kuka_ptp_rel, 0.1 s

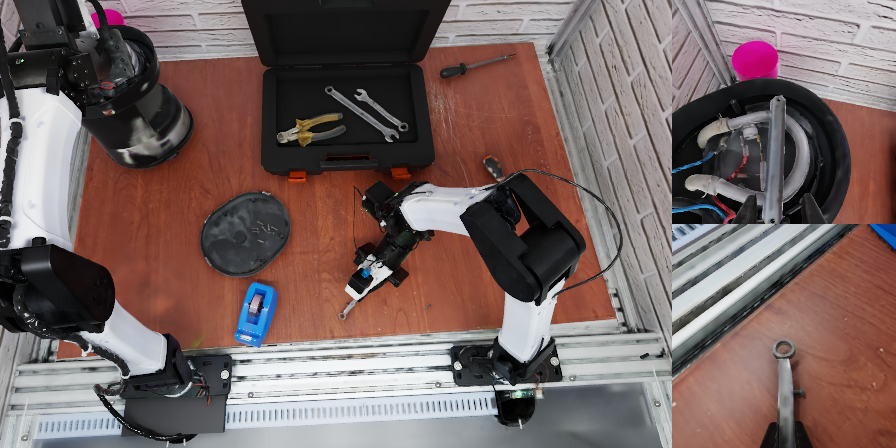R joints 36 114 58 -46 -49 -105, 142 -43 19, -58 52 -63, 69 72 -4, 8. L joints 6 102 104 -42 -7 -6, 500 375 301, 74 20 -64, 26 -97 0, 24. Camera -21 19 856, 35 -2 -94, -4 -100 1

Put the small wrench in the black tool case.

R: PTP_REL {A1 -0.82, A2 -2.87, A3 3.59, A4 -5.23, A5 1.33, A6 1.20}
R: GRIP(0.0)
L: GRIP(23.9)
